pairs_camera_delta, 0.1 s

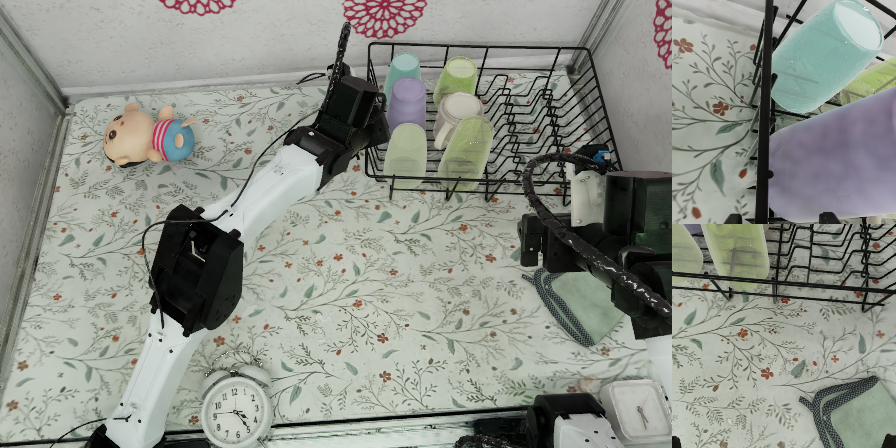R 301 5 662, 1 -23 97, 100 -4 -2, 92. L 66 -190 908, 36 -38 85, 87 -20 -46, 35. Camera 835, -2 -47 -88

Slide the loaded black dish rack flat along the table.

R: position x=-2 y=-8 z=-10 rotation rx=+3.3 ry=-2.0 rz=-1.1 grip=+1 | L: position x=-1 y=+4 z=+8 rotation rx=-1.1 ry=-0.8 rz=+0.6 grip=+1
